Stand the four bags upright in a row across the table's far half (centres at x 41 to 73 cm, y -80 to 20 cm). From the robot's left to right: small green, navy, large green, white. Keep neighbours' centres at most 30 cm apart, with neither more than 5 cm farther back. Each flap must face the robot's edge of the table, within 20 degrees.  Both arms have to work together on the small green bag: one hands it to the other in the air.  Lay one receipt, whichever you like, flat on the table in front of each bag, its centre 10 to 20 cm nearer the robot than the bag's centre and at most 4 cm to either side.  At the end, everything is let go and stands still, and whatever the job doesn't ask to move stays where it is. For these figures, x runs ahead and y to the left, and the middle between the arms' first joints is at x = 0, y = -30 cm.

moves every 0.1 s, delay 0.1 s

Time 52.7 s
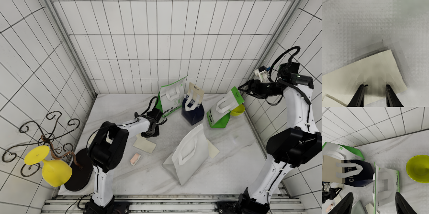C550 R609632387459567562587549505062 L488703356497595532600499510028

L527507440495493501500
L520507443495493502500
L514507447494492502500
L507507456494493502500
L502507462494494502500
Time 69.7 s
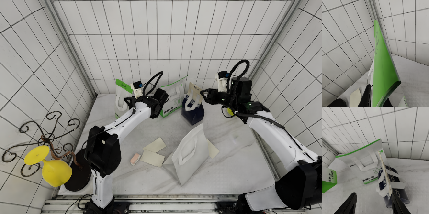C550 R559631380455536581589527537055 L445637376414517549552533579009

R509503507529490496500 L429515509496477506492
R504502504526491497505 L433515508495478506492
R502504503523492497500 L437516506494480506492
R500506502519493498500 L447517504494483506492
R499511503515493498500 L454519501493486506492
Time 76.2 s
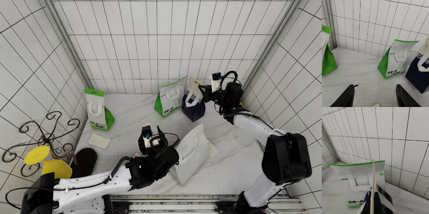C550 R553632395444512582583510555002 L491637327490509599597480512059

R500502501 L541482453513529466500
R500503501 L536487453511529467500
R500503501 L533490452510530468500
R500504501 L530500454508530476505
R500504501 L528508458508530485500
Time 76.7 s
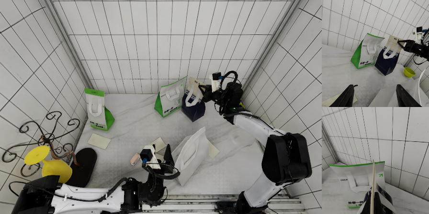C550 R553632395444511582583510555002 L501639309523497597587456478061

R500504501 L523514463508527493500
R500504501 L521520467508524499500
R500504500 L517525472508520506500
R500504500 L514529477508517511500
R500504500 L510530482509512515500
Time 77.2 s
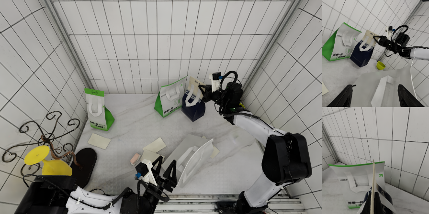C550 R553631395444511582583510555002 L507647298547491588577456454064

R500504500 L508511484506511504500
R500504500 L508482488502509488500
R500504500 L505474491500507482500
R500503500 L504473494499505481500
R500503500 L503473494499505480500
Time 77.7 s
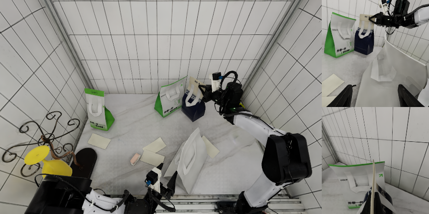C550 R553632395444511582583510555002 L509657296553498584582475448064

R500503500 L503473494499505480500
R500503500 L503473494499505480500
R500503500 L502474495499504481500
L501475497499502482500
L499477499499501484500
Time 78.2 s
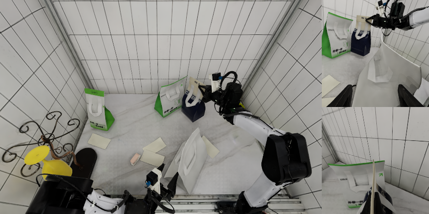C550 R553632395444512582583510555002 L510656294557495582578471444064

L498479500498500485500
L497481501498500487500
L497483501498500488500
L497485501499500490500
L498488501499500491500
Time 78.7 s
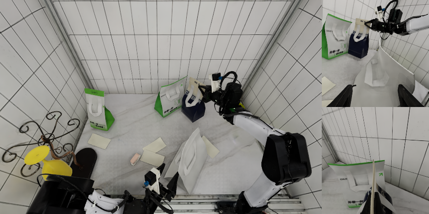C550 R553633395444512582583510555001 L510653294557492582576466444064

L498492501499499494500
L499496501499499497500
hold
hold
hold
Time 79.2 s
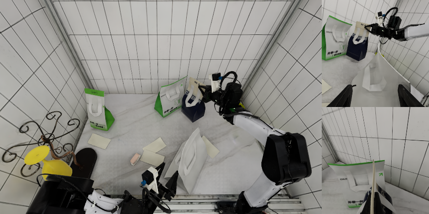C550 R553633395444512582583510555001 L510650294556489582574461444064

R492496494500496500499 L498500498500501500500
R484493487501492500499 L497501496500502500500
R468487473501484500499 L495502492500504501500
R455480461501478500499 L493505488500506502500
R443471449501471501499 L490508485500506503500
R438462442502467501499 L489510482501506504500
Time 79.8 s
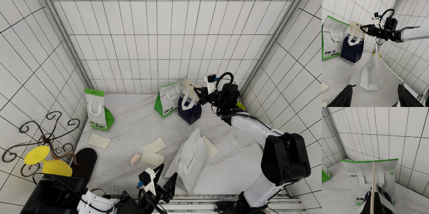C550 R542632388432513572573511567001 L508648291560487579569458441064

R434461442502466501499 L491512482501503505500
R432462445502465501499 L492510484500500505500
R428467454502467501499 L502504490500494505505
R426475461501469501499 L511502495499490505505
R423491476499475500499 L521499497500489505507
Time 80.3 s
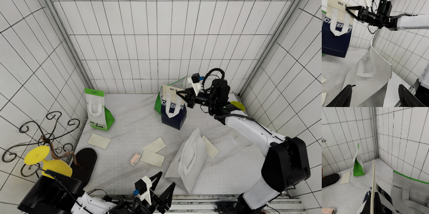C550 R510619370407509536537507593001 L509650284561490579570459441069

R423506487497480499499 L525499496500490504500
R426513497496486498499 L518500496501493503500
R429512502497490499499 L513501497501495502500
R433510507498495499499 L505501498501497502500
R435511510 L502500499
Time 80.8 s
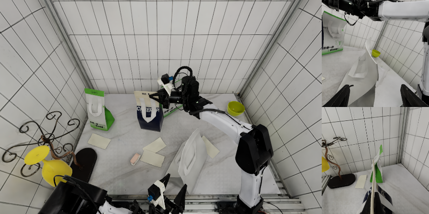C550 R478625369402510518519509598001 L516650283555491583574460446072

R441513513
R446516514498502499499 L501502499
R457518513497503499499 L501502499
R464519512497503499499 L501502499
R474522509496503499499 L501502499
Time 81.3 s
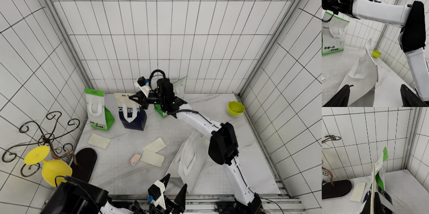C550 R458632373402510517518507598001 L515650283555491583575460447072

R480523508497503499499 L501502499
R489521505497502499499 L501502500
R495516504
R498505502
R499498501
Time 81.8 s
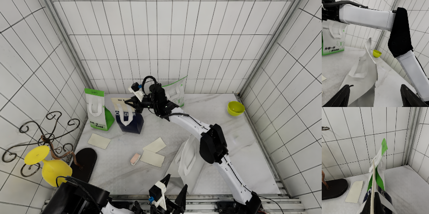C550 R453641375403512519520509598001 L516650283555492583575462447072

hold
hold
hold
hold
R500503500498500501526 L503499504
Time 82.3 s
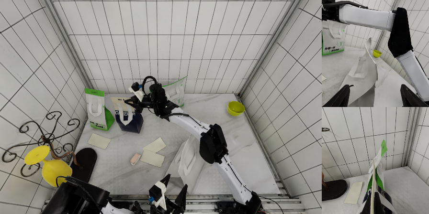C550 R453640375403511519520509597005 L516650283555492583575462447072

R500506500499500501526 L506499508
R500503500499500500540 L512498515
R500499500499500500528 L516496522500500499500
R502495500500500500518 L521495527
R504495499 L524495528
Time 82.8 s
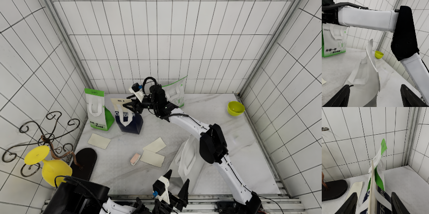C550 R453642375403511519521510597053 L520649291551491585578462450072

R506495499 L523498524499503499500
R508494498500501500500 L521501519499504500500
R511488498 L515503509499504501500
R513479497502502502500 L510502504499504501500
R516467496504502504500 L506502500499503500486
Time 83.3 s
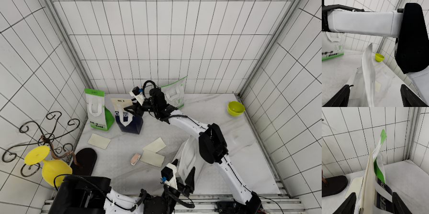C550 R454651374403517519521514597053 L525648297552492585577463449072

R519458496505502505500 L504501501499502499486
R522455496506503505500 L502499502499501498477
R526458497506504505500 L502499502500501498484
R529458497505507503505 L501499501500501499460
R530456496504509502505 L501499501500501499460
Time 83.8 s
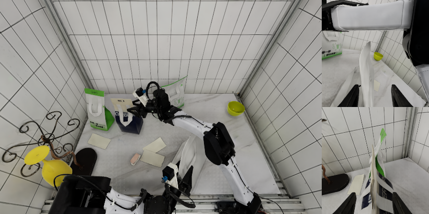C550 R460648372404516522524513596055 L526649297554492584577463448031

R529445493503515500511 L500489500500500498470
R528435491503521499509 L499481500500500499491
R530429489501528496513 L499472500499500499493
R530430486499533494508 L498465500500500499495
R531439487497537493512 L499474500500500500495
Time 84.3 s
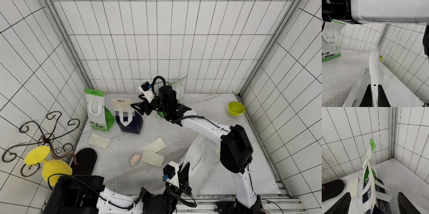C550 R469627367415519548551510586075 L526640297554491584575460448006

R535448493495541493508 L499489500500500502495
R540453499495542495513 L499501500500500503495
R545453500496542497509 L499502500
R547456499498537498507 L498499500
R545456496500533500500 L498498500
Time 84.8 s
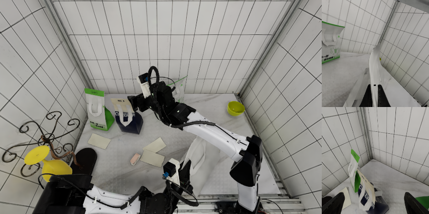C550 R475614365441525577581510559090 L526639297554492584576462447006

R540463496501526500500 L498498500
R535468495501521501500 L498497500
R527474496501514501500 L498497500
R521478496501509501500 L498498500
R516481496501505501500
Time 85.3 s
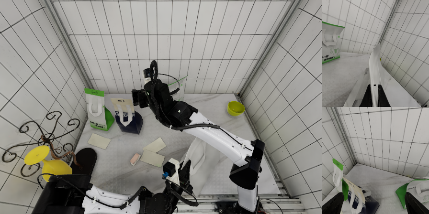C550 R482608365461526588592508538091 L526638297554492584576461447005

R513482496502503501500
R511482495
R510481495
R509482495
R507483495
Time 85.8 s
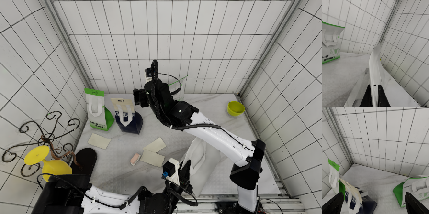C550 R484607364463526589593508536091 L526638297554492584576461447005

R505487496
R502494498
hold
R498504501
R498504501
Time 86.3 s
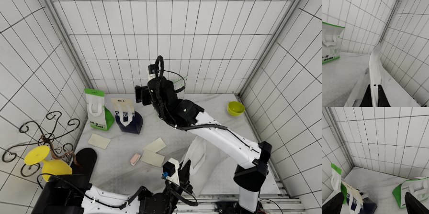C550 R486603363463523590593509536091 L526639298554492584576461448005

R498504501
R498504501
R498504501
R498504501
R498504501
R498504501
R498504501
R498504501
R498504501
R498504501
R498504501
R498504501
R498504501 L506500508502500508496
R498503501 L511499515504501516496
R498503501 L522497531504504515496
L532492541504508510496
L541492549503514506496
L548498550502519506496
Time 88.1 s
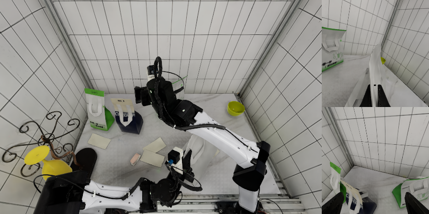C550 R485604364463524590593509536091 L530636312553494584579469448005

R500498499 L551499550501523505496
R500498499 L552497549501525503496
R500498500 L551496549501526502496
R500498499 L549497549500525502496
R500498500 L542498550500526501496
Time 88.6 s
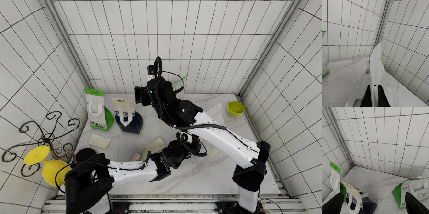C550 R485604364463524590593509536091 L545636338569496573569473433005

L537498550499527501496
L528501549499528501496
L522502547499530501496
L516504541499532501496
L513505538499533501496
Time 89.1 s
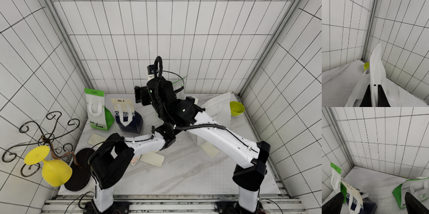C550 R485603364462524590593509536091 L552636363585496552549473417005

L509507533498533501496
L507508529498533501496
L505511524498531502496
L504513521498529502496
L503516515497526502496
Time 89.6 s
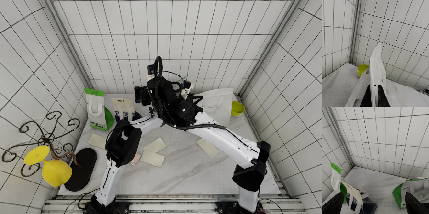C550 R485603364462524590593509536091 L553636380597494523520474406005

L502518512497522502496
L501524508496518503496
L500526507496515503496
L499528504496510502496
L499528502497507502496
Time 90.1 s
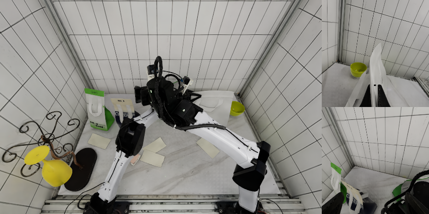C550 R485603364462524590593509536091 L554642385600495503502473404005

L499521500497504501496
L499513501499503501496
L498509502
L498508502
L499508503
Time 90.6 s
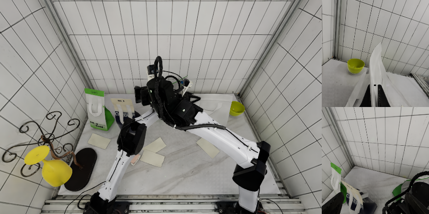C550 R485603364462524590593509536091 L554645385600496500499471404005

L499508503
L499507504
L498503503
L499499502
L499496500
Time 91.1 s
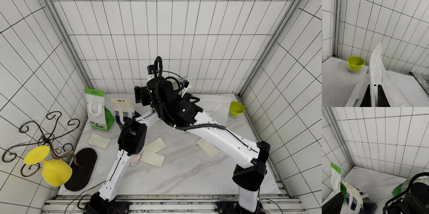C550 R485603364462524590593509536091 L553648386600497500499470404005

L500497499
hold
hold
L501502499500500500523
L501504499500500499523
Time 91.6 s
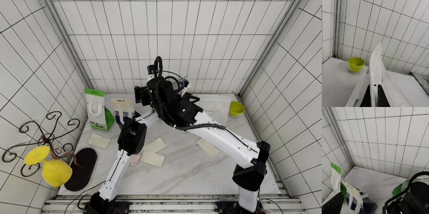C550 R485603364462524590593509536091 L553647386600497499498471404018

L501501499500500500540
L501499499500500500528
L498501500499499500518
L495501500
L492502500
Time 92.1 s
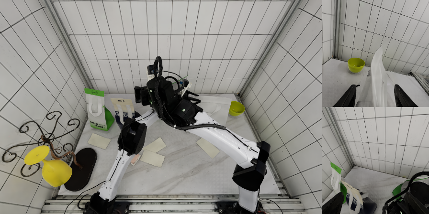C550 R485603364462524590593509536091 L553647386600496499498472404054

L488501500499498500500
L484497500500497500500
L482491499501497499500
L479481498503496498500
L477474497504496497500
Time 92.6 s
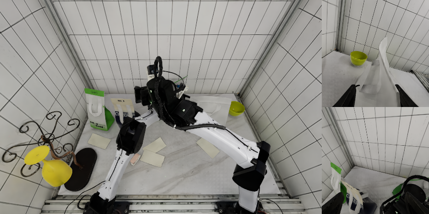C550 R485603364462524590593509536091 L548655387600499502502467406054

L473475495505495498500
L470479494505494499500
L471490488506495503500
L474498482507496506500
L478508473509498510500
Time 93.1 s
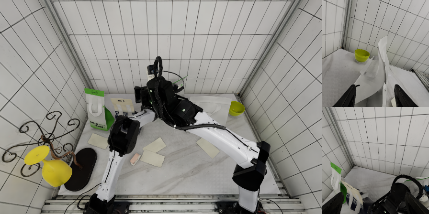C550 R485603364462524590593509536091 L538655384600501508508468406054

L480516466509499513500
L478524457510500517508
L474529452510501520508
L470530447511502523511
L467530444511503525508
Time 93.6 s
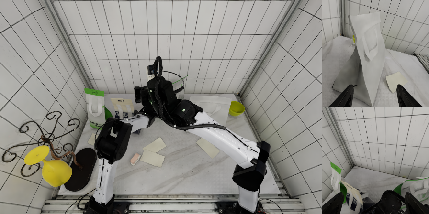C550 R485603364462524590593509536091 L528665366597523507512479403066

L462528443512504527511
L458529441511504530507
L453528440511506532510
L449528438510507534507
R502506505500504501500 L446529435509510535511
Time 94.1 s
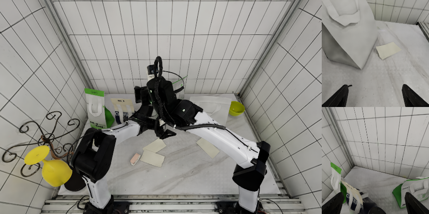C550 R485603364462524590593509536091 L515671348586550508512496401080

R504512510501508501500 L443530432507512536508
R509525522503516502500 L443530431506513535509
R512536531505523503500 L444529432504514533505
R517547539508529505500 L449526439503514529500
R520550542510532507500 L456522445501513526500
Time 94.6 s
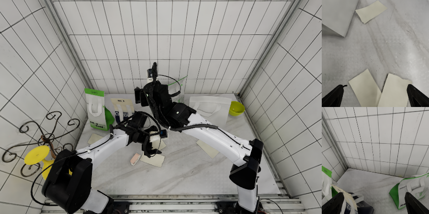C550 R486617371480521596598507519091 L495678326562578507497511401091

R527547543513534510500 L465518454500511521500
R532540543516535513500 L471516461499509517500
R534534537517532514500 L479512471498506512500
R534531531517530515500 L486510478497504508500
R531525523515525513500 L491508482497503505500
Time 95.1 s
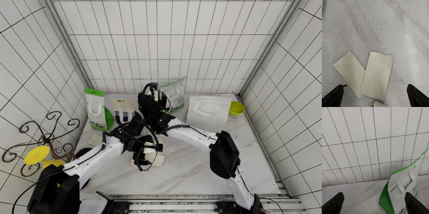C550 R493637387513506599598515486091 L488680319550586505488513402091

R528520518513521512500 L493507484497503504500
R523512513511516510500 L494506484496503503500
R519504509509513509500 L495505484496502503500
R514496505507509507500 L496504486497502502500
R510493502505506505500 L497503490
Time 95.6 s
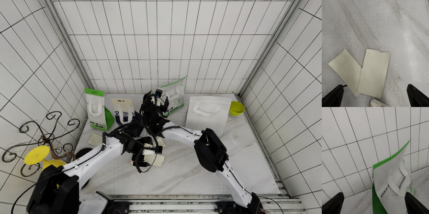C550 R498644391528498596593525473091 L487682316548587503486511402091

R508494501503504503500 L498501496
R507497501501503502500
R506499501
R505499501
R505499501
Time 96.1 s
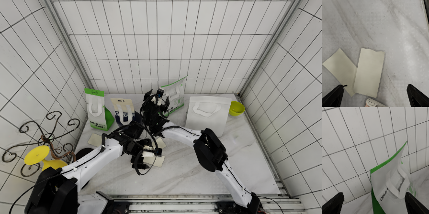C550 R499643391530497595592528472091 L486682315548588502485510402091

R504500501
R502501501
hold
hold
hold
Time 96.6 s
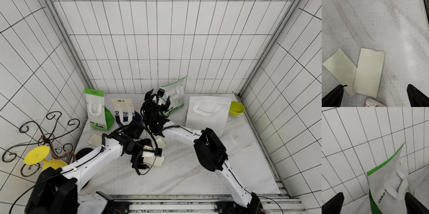C550 R500643392532497595591528470091 L486682315548588502485510402091

hold
hold
hold
R503500508
R507500517
R512502530
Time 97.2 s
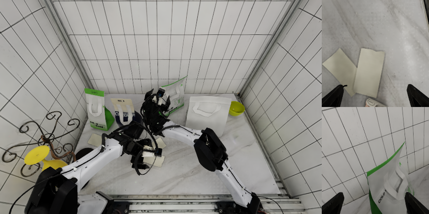C550 R501641394533497594591529469091 L486682315548588502485510402091

R516506539
R514510541
R511512538498498497500
R504511529498497497500
R500510521498496497500
